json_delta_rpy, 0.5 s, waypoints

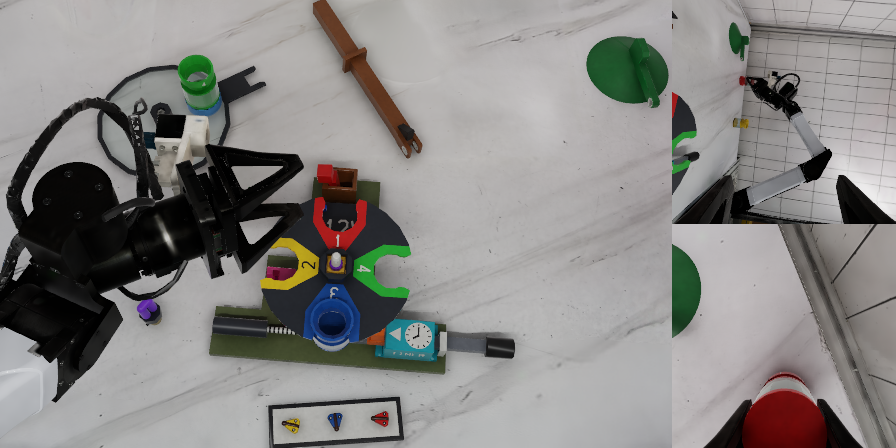R 454 -508 47, 46 -17 -87, -34 -94 0, 46. L 287 50 259, 40 -91 -9, 12 -5 99, 72. Camera -10 16 853, 41 -1 -91, -1 -100 1

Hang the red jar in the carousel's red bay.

{"right": {"position": {"x": -49.2, "y": 128.1, "z": 135.8}, "rotation": {"roll": 27.6, "pitch": -5.1, "yaw": 0.7}, "grip": 0.00}, "left": {"position": {"x": 0.1, "y": 0.1, "z": 0.0}, "rotation": {"roll": 0.1, "pitch": 0.0, "yaw": 0.1}, "grip": 0.78}}
